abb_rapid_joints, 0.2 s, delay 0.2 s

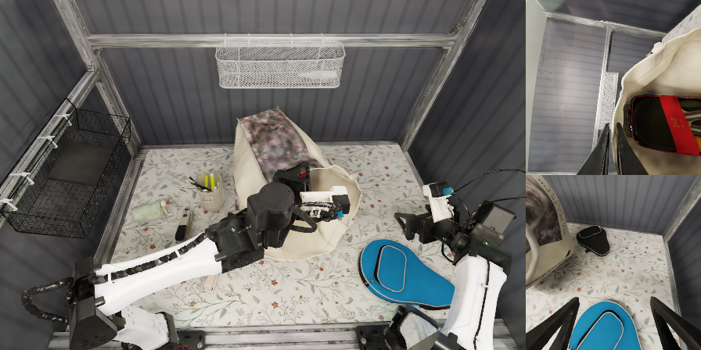R joints -40 51 46 -40 -44 -34, 263 -366 219, 83 23 -51, 26 -97 -1, 94. L joints -67 81 76 3 -40 80, 268 -49 403, 89 -45 -3, -10 -13 -99, 8. Camera -137 53 865, 64 -2 -77, -2 -100 0
T_ROB_R: MoveAbsJ [-39.8,50.8,45.6,-39.6,-44.4,-34.3], vmax, fine, tool0;
T_ROB_R: g_MoveTo 93.9;
T_ROB_L: MoveAbsJ [-67.2,80.9,75.9,3.3,-40.1,79.9], vmax, fine, tool0;
T_ROB_L: g_MoveTo 8.0;

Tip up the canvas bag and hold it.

T_ROB_R: g_MoveTo 94.2;
T_ROB_L: MoveAbsJ [-61.7,83.4,76.5,4.8,-32.2,79.8], vmax, fine, tool0;
T_ROB_L: g_MoveTo 0.0;
